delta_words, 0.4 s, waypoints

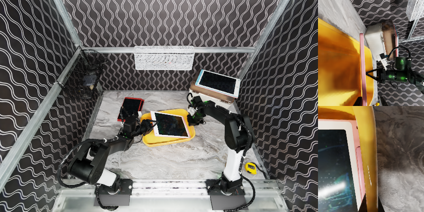R 220 835 496, -21 97 8, 97 19 15, 7. L -23 738 446, 80 28 53, 32 -95 1, 28. Camera 882, 0 78 62, 100 0 0

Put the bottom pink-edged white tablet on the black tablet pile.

R left 2 down 11 away 13 tipaway 3 cw 1 close 7 L left 15 down 38 away 6 tipnear 3 ccw 5 tipleft 3 close 28
